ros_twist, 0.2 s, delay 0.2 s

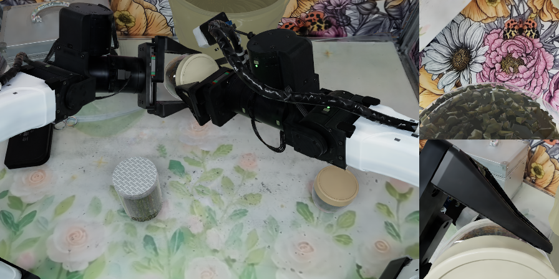R 309 10 277, 66 66 -35, 71 -71 0, 78. L 327 22 260, 24 -93 -29, 71 -3 71, 79. Camera -120 -3 704, 58 -1 -81, 0 -100 1

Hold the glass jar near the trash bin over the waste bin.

right_twist: {linear: {x: -0.001, y: 0.002, z: -0.001}, angular: {x: 0.00, y: 0.00, z: 0.00}}
right_gripper: {position: 0.094}
left_twist: {linear: {x: 0.000, y: 0.000, z: 0.000}, angular: {x: 0.00, y: 0.00, z: 0.00}}
left_gripper: {position: 0.061}
